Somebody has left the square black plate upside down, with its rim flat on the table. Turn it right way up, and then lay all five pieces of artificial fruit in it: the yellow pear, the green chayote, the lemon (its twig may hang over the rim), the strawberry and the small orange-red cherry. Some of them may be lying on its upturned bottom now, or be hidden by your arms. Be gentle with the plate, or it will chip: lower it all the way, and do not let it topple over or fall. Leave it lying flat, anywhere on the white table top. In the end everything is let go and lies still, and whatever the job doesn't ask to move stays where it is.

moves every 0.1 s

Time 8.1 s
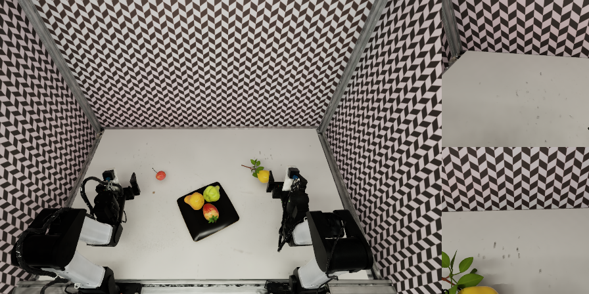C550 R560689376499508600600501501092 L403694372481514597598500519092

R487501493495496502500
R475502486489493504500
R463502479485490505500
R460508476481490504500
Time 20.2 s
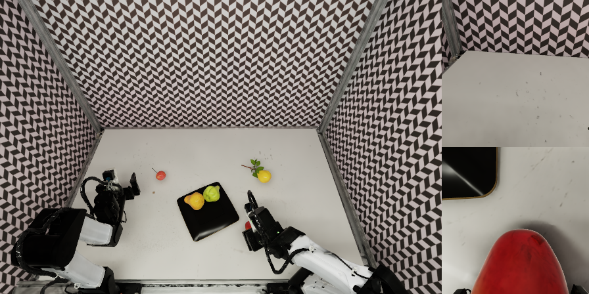C550 R530718329478587545589500545064 L403694372481514597598500519092

R493458507497504502528
R487451512494508504528
R481462514488514504515
R479475514483518505500
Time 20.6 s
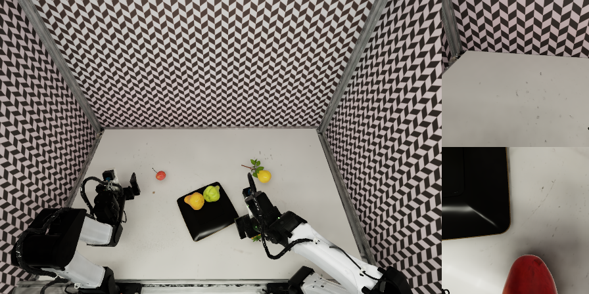C550 R525702335477587544592505538091 L403694372481514597598500519092

R476487514481520505500
R473490516481522506500
R470489518482523506500
R469489519483523506500
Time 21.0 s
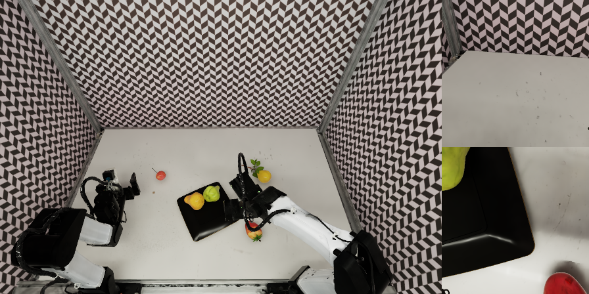C550 R517699341480592535597514520091 L403694372481514597598500519092

R469489519483524505500
R470490518483524505500
R471491518482524504500
R473493516483524502500
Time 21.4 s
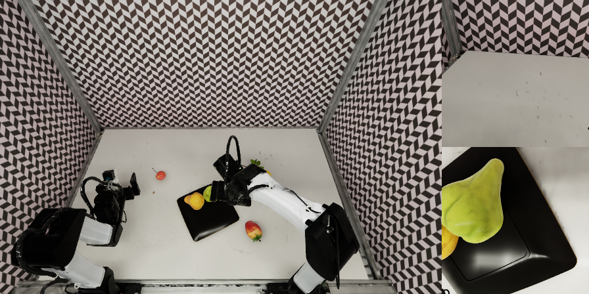C550 R504695351480595525597522492091 L403694372481514597598500519092

R483496507486518501500
R486499504487516499500
R489500501487514499500
R486499505488514499500
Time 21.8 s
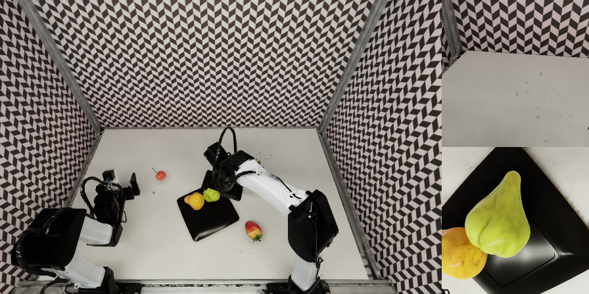C550 R498693356482597518594523475091 L403694372481514597598500519092

R488501504489512499500
R494502499491508498500
R496506497492507497500
R497508497493507497500
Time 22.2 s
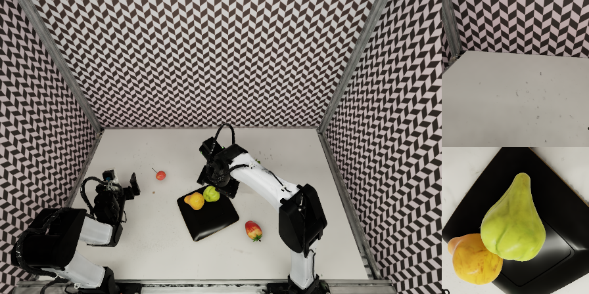C550 R495693358482597514591522466091 L403694372481514597598500519092

R496510499493507497500
R495510500493507498500
R495509500493507498500
R494508500493507498500
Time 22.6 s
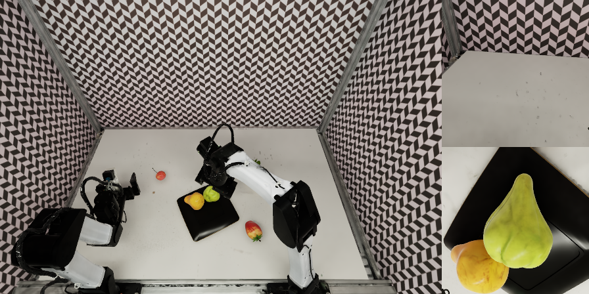C550 R494694359483598512589520460091 L403694372481514597598500519092

R496507499494506498500
R498506498495504498500
R501505496496502498500
R501504496497501498500
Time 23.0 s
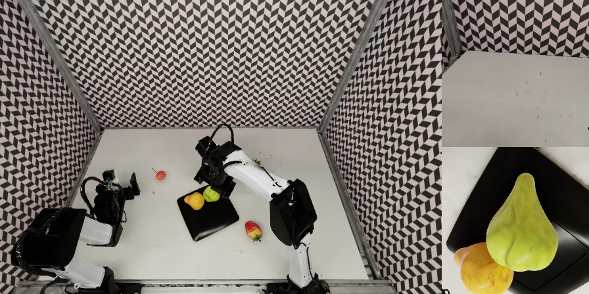C550 R493695359483598510588520456091 L403694372481514597598500519092

R501504497497501498500
R501504497497501497500
R500503497497501498500
R500503498
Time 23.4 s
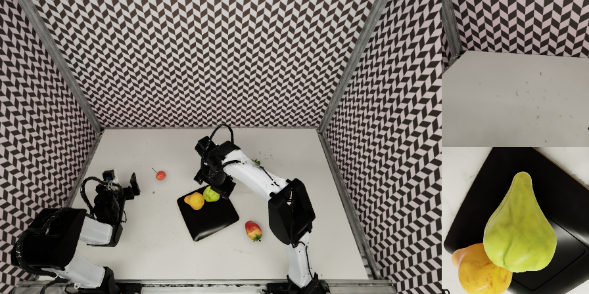C550 R493696359485598508587517454091 L403694372481514597598500519092

R501502498
hold
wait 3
R497509501
R495517502
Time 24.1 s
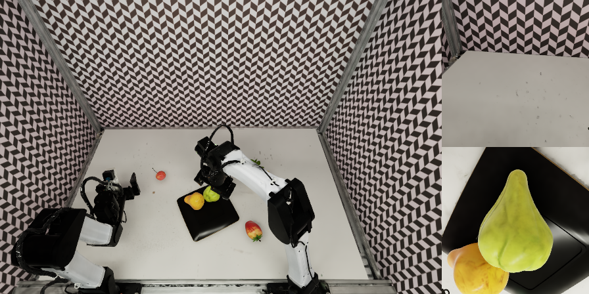C550 R493697358485599507587516454091 L403694372481514597598500519092

R494526502
R494533502
R494535502
R493534504
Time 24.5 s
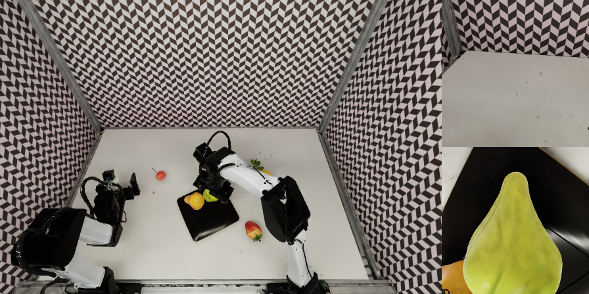C550 R491705358487599506588514454091 L403694372481514597598500519092

R493531504
R493529504
R495520504
R497513503
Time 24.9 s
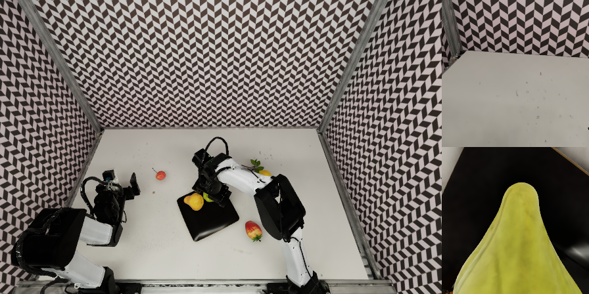C550 R490713359486599506588515454091 L403694372481514597598500519092

R499507502
R501505500
R502505499
R502505498
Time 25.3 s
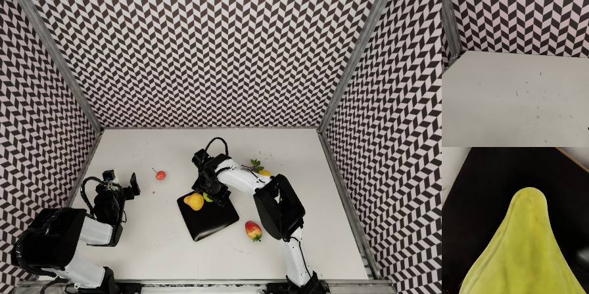C550 R489713359486599507587516454091 L403694372481514597598500519092

R502504498500500499460
R501502499501500500460
R500500500501500500460
R500499501501500500460
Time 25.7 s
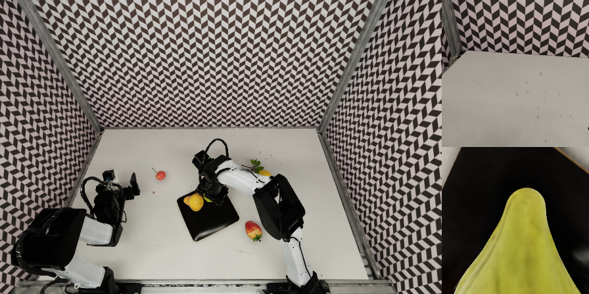C550 R490714359486599507587516454065 L403694372481514597598500519092

R500498501501500500460
R500499501501500500460
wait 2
R500487501
R500476501
R500460501
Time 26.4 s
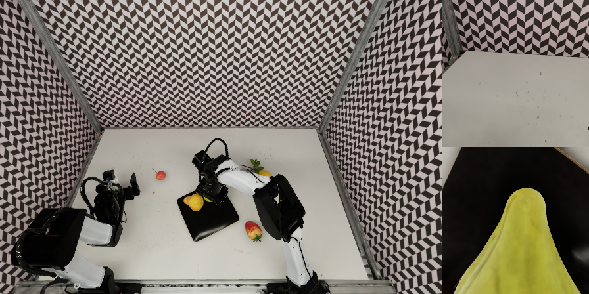C550 R489713359486599507588515454065 L403694372481514597598500519092

R499446502
R500437501
R504434498
R506451495
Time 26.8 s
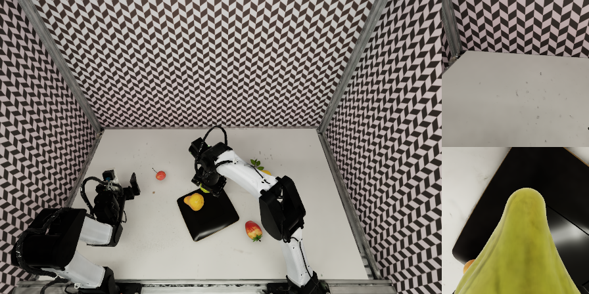C550 R487698361483598509587519455065 L403694372481514597598500519092

R508469493
R509485491497500497490
R507490494
R504489498
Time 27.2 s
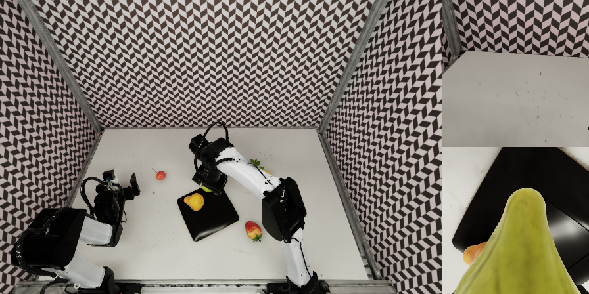C550 R489694360486599507587516454065 L403694372481514597598500519092

R502490500
R502492500
R502495500
R502497500
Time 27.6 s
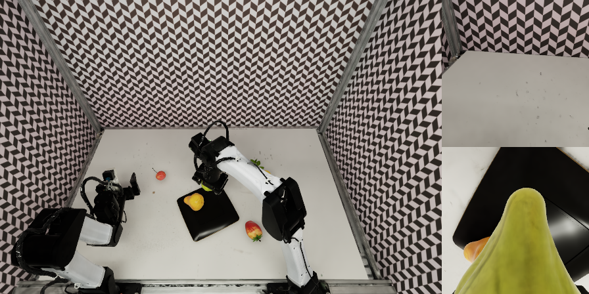C550 R489693359486599506588515454065 L403694372481514597598500519092

R501497501
R500497502
R500497502
R500498501
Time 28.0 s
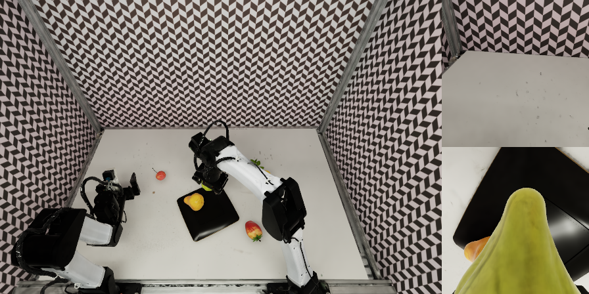C550 R489692359486599507588515454065 L403694372481514597598500519092

hold
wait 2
R515502500 L509500498495504503500
R529507498 L517500495490507506500
R532509497 L518499495490508506500
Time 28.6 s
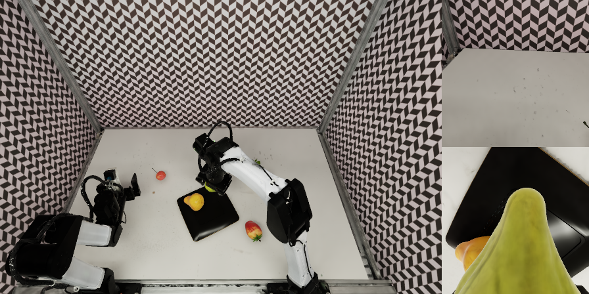C550 R494693358487599507587515454065 L405693371483517597599502516092

R535510500 L520502496488509507500
R533513501 L519509497486510508500
R537516498500497501490 L522510496485511509500
R526513499500497502490 L517506496488509507500
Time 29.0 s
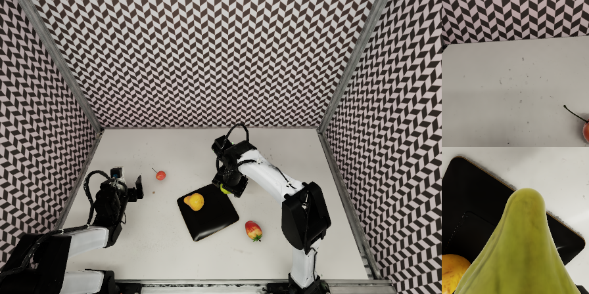C550 R508695358488599507587513452065 L410693370490526596599509507092

R525512500501497503490 L518505496488509507500
R527513499501496503490 L518505496488510508500
R534516496499497502490 L521503496488511508500
R526513498499497502490 L517502496490509507500
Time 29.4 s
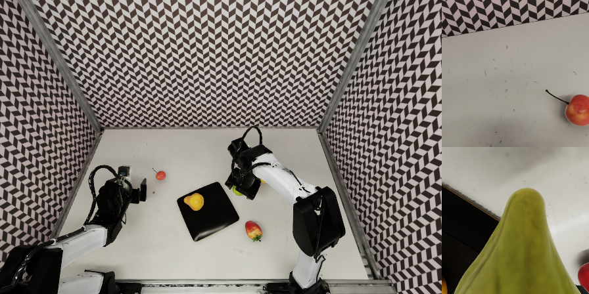C550 R519698357488599508587514452065 L415694369497535593599516498092

R525516499500497502490 L517502495490509507500
R526520497500496503490 L518502495489510507500
R532525495499496502490 L521500495489512508500
R524519498499497503490 L517498496492510506500
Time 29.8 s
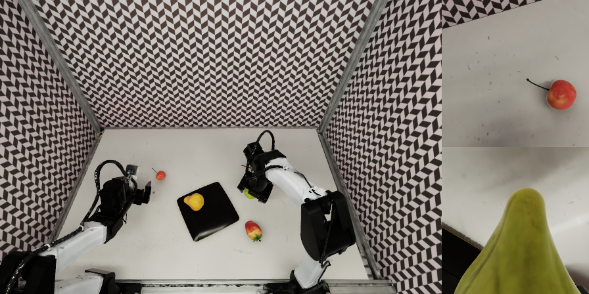C550 R531702356489599508587514452065 L421694368502544590597521487092

R514526501500497503490 L519499494491511507500
R507535501500496503490 L522500492489513508500
R504537498500496503490 L522497494490512507500
R501537500500497503490 L524496493489514508500
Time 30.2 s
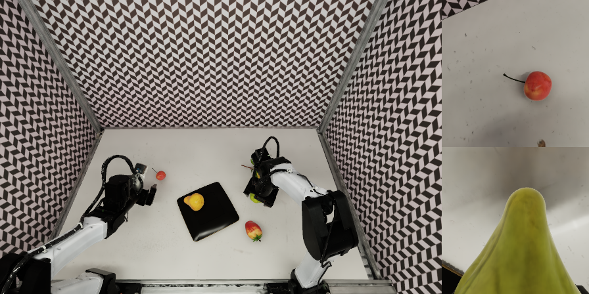C550 R535710356489599508587514453065 L427694366509553584593525474092

R498537503500498503490 L526498490486516509500
R495530503499498503490 L531500488484519510500
R495524501498499503490 L532502487483520511500
R496516499498499503490 L532507484482521512500
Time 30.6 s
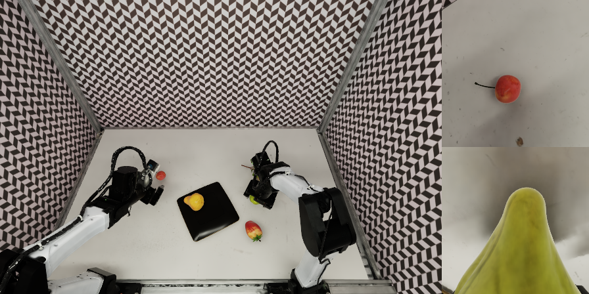C550 R535715358488599511588516455065 L436692365517564575585528456092

R496514497497499502490 L531509482481521512500
R497513495496499502490 L530507482482522512500
R497513495496499502490 L530506482482522511500
R498512494496499502490 L530505481482522511500
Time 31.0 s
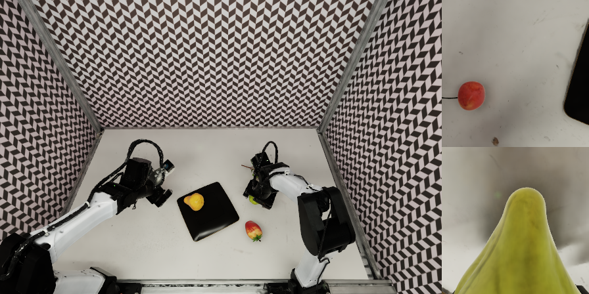C550 R534717357487599510588516455065 L446693363524577559571528435092

R499509495497499501490 L530505481482522510500
R499504498498500501514 L530504480482522510500
R500501500500500500514 L529504479482523510500
R500500501500500500512 L529504479482523509500
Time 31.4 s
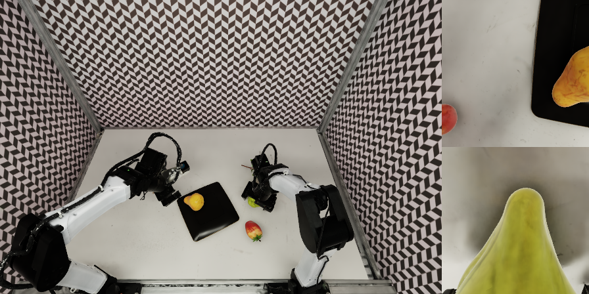C550 R534718356486599507588516455078 L457692361527587542553523418092

L528505478482523509500
R501485500 L528506477481523509500
R502470500 L527507476481523509500
R501470502 L517506478485517506500
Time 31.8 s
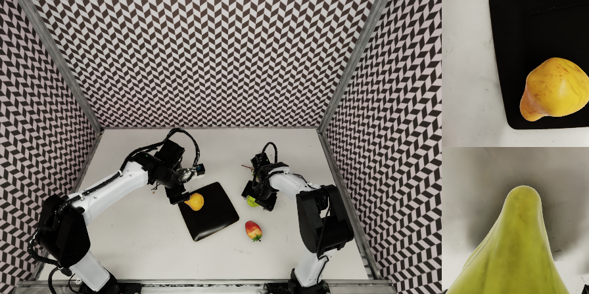C550 R534716357486599507588516455078 L467693359527593524533514407092

R508461502501500500514 L509509480486515505500
R515457498501500500514 L505512481487514505500
R521451497501500500508 L508514486487515505500
R515460496 L506511487489512504500
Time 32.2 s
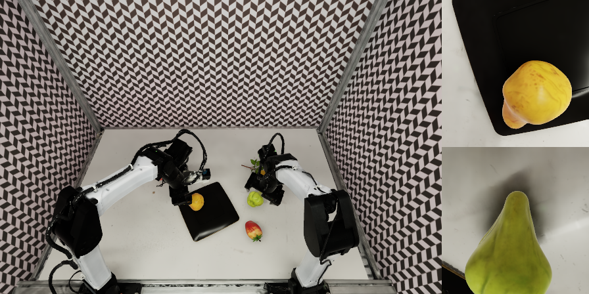C550 R539706359486599509587517454091 L470697357525596512521507402092

R519465494 L503506487491508502500
R524471492 L501501488494505501500
R529470493 L501499490495503500500
R527469496 L501498492496503500500
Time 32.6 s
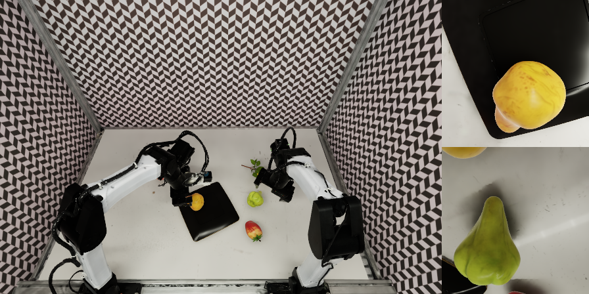C550 R547700359486599507587516452091 L470698355524597508517504401092

R514474495501497500500 L502498492496502500500
R510478495501497500500 L502499493497502500500
R510481494 L501501495497501500500
R511481496 L500502497
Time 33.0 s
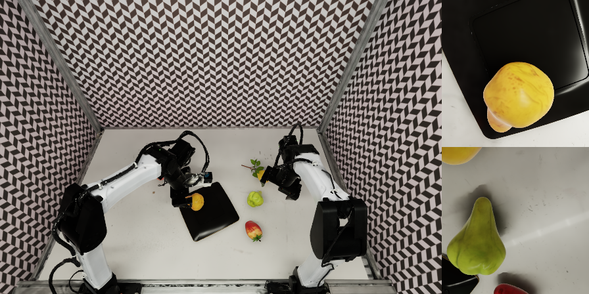C550 R551696358486599506587515453091 L471697353524597505515501401092

R511481497
R508481498502498501500
R507481497502498501500
R507482498
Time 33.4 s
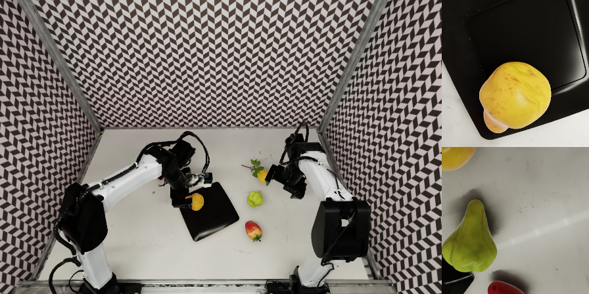C550 R555694358486599506587515454091 L471698353524597504515500401092

R506483497
R505484498
R502485498
R500487498
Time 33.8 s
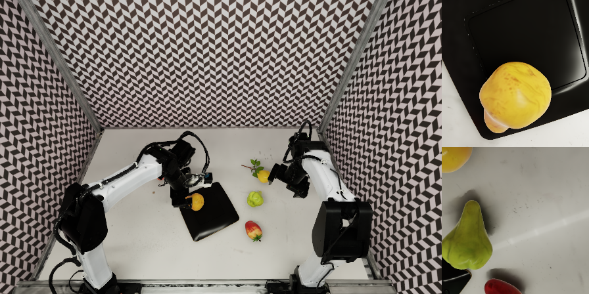C550 R557693358486599506588515454091 L471698353524597504515500401092

R499488498
R499488498
R499488498
R499489499
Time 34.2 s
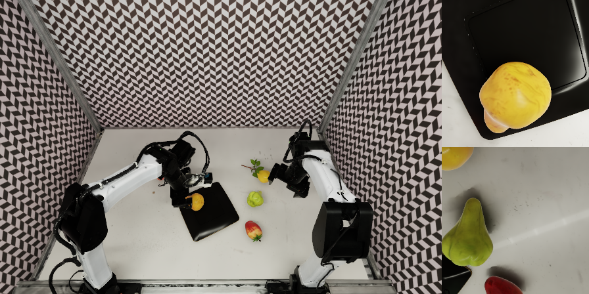C550 R557691358485599506588516455091 L471698353524597504515500401092

R499492499
R500496499
hold
hold
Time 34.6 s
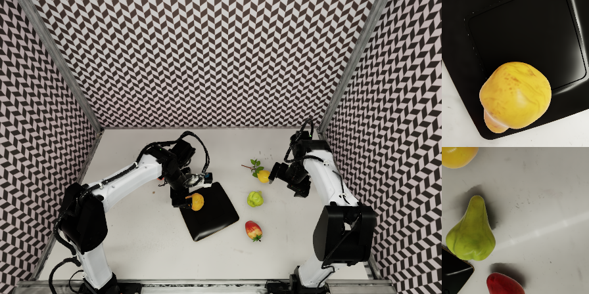C550 R557690358485599508588517455091 L471698353524597504515500401092

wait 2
L502509500500504500500
L505518501500507500500
L507527500500510500500
L507533499499510501500
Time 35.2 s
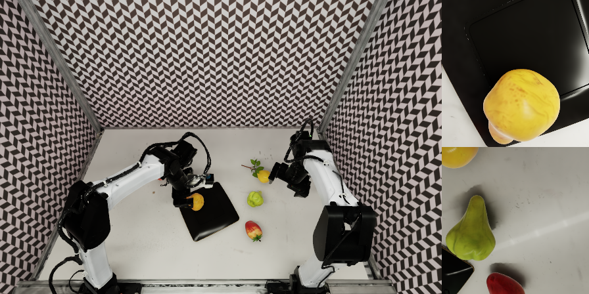C550 R557690358485599508588517455091 L472701355525597504510501401092

L507535496499508501500
L508534496499506500500
L508532495499504500500
L508531497
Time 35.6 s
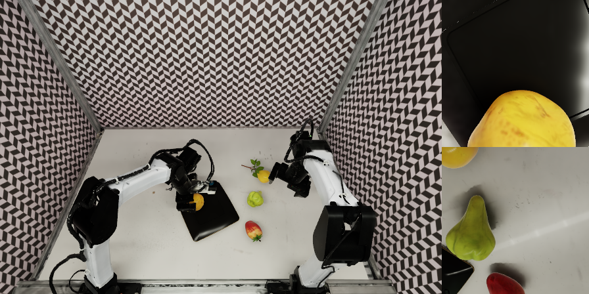C550 R557690358485599508588517455091 L474710355524597502505501400092

L505523496
L502515496
L500509495
L499507494
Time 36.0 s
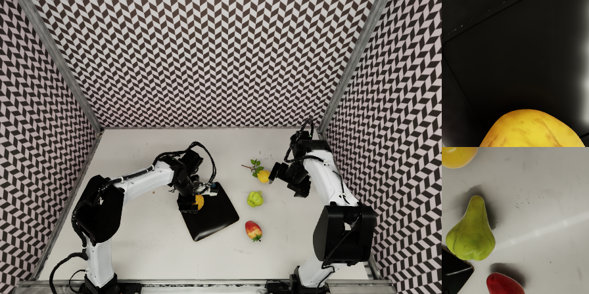C550 R557690358485599508588517455091 L476713356525597503504502400092

L499507493
L498507492
L498506493498501501460
L499504495499500500460
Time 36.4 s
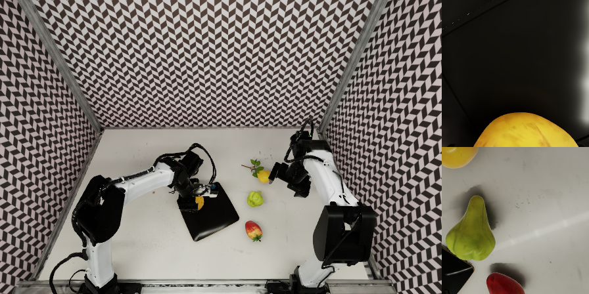C550 R557690358485599508588517455091 L475715354524597502504501400067

L500502498499500500460
L500501498499500500460
L499501498499500500460
L500501499500500500460
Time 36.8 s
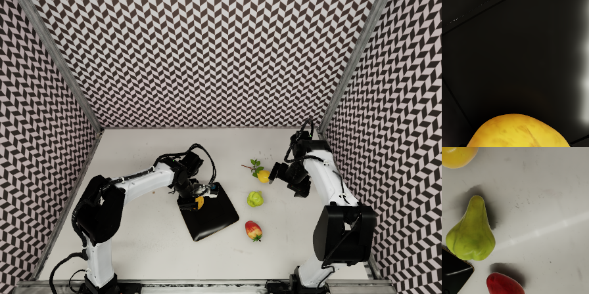C550 R557690358485599508588517455091 L475715354524597502504501400059

L500501499500500500460
hold
L499501498
L499490498
L500478498
L500463499
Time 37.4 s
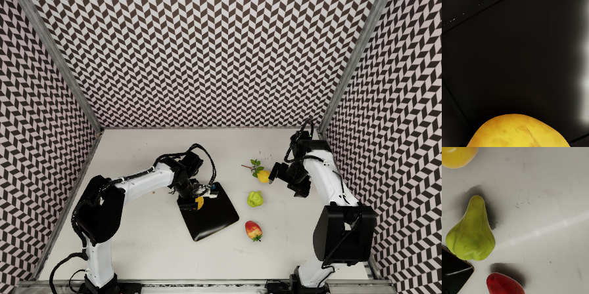C550 R557690358485599508588517455091 L475714354524597500504500400059

L500447500
L501435504
L500430503
L497446499
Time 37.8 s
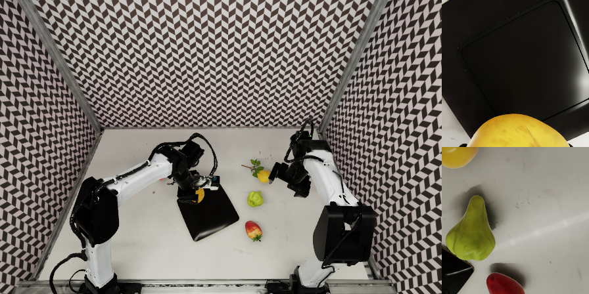C550 R557690358485599508588517455091 L477702355524597501503500400059

L495464496
L494480495
L496484498
L499484502
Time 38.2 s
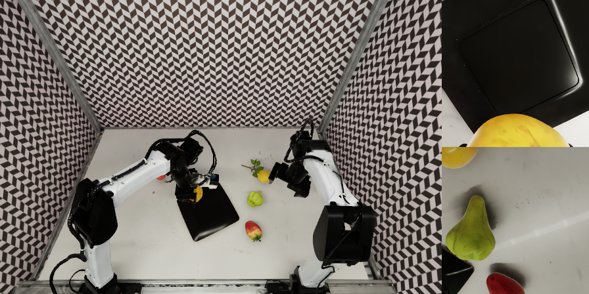C550 R557690358485599508588517455091 L476697353523597498503498400059

L500484504503499498490
L501487504503499498490
L500492503
L499497502
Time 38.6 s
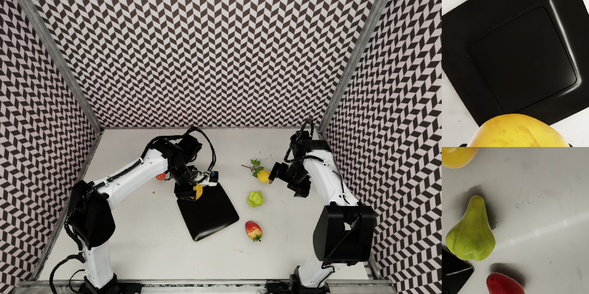C550 R557690358485599508588517455091 L476693354525597501503500400059

L499501502
L500501502
L500501501
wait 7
R488502502500493498500 L486506500
R476503505500487497500 L471509499500498500490
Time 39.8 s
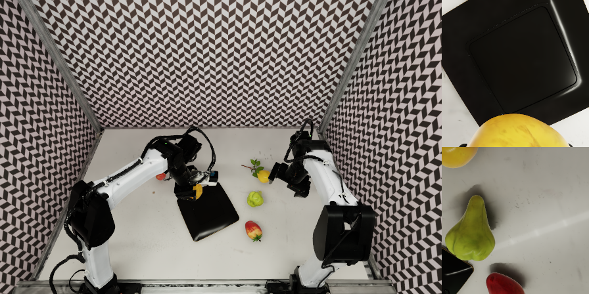C550 R557690358485599507588517455091 L476693354525597501504500400059

R476503505500486497500 L470510498
R475500507502485496460 L465508499501498500490
R477497509503485496460 L466508499502500499490
R476496510503484495460 L460512497501500499490
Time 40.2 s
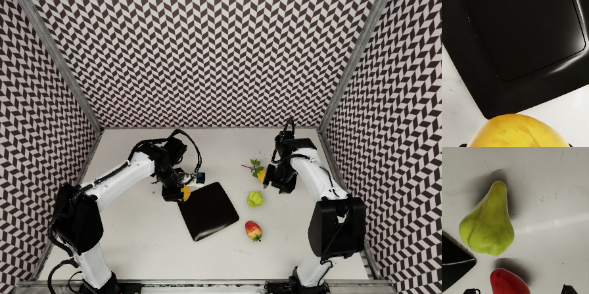C550 R546692358486599503595515472048 L462697353523597502510499401059

R473498510503482495460 L457512497501499499490
R474499508502482495460 L459512498
R475499508502483495477 L460513497502501498490
R484497506502488496500 L475509497501502498490
